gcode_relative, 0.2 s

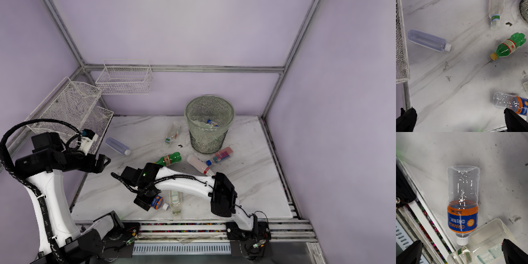R 121 141 136, 8 18 -98, 90 -43 -1, 87. L 215 344 294, 57 -14 -81, -24 -97 0, 92. Camera -122 -56 880, 63 -2 -77, -1 -100 2

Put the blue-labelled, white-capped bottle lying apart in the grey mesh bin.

T1 G91 G1 X0.1 Y-0.5 Z0.3 A-0.2 B0.1 C-0.2 S88.0
T2 G91 G1 X0.0 Y0.0 Z0.0 A0.0 B0.0 C0.0 S92.7
